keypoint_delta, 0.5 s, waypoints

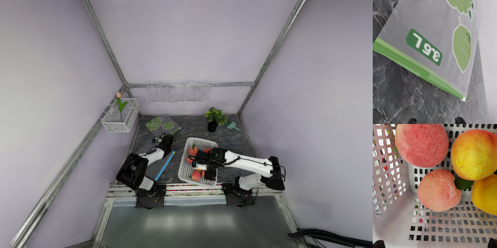R 152 733 203, 1 100 0, 18 0 98, 91. L -166 792 483, -17 59 79, 22 -76 61, 30. Camera 884, 0 77 64, 100 0 0

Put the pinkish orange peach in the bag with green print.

R498575507500499499499499500 L529558552483500495513498504
